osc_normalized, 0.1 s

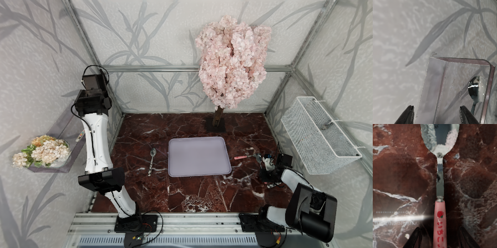R 231 -390 14, 33 -1 -95, -4 -100 0, 39. L 398 506 435, 44 79 -42, 21 -55 -81, 52. Camera -101 56 890, 64 0 -77, 0 -100 -1

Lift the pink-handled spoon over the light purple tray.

[-0.002, 0.002, 0.003, 0.000, 0.000, 0.000, 0.17, -0.001, -0.012, 0.010, 0.010, -0.001, 0.000, -0.12]
